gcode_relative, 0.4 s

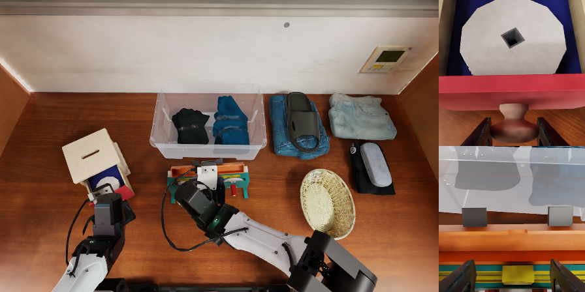R 328 19 117, 82 7 -57, 8 -100 -1, 51. L 252 308 59, 60 35 -72, 51 -86 0, 32. Camera 60 -15 820, 47 -1 -88, 0 -100 1

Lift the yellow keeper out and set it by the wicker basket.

T1 G91 G1 X-0.9 Y-0.6 Z0.1 A0.2 B0.0 C0.2 S52.0
T2 G91 G1 X0.0 Y0.0 Z0.0 A0.0 B0.0 C0.0 S21.4
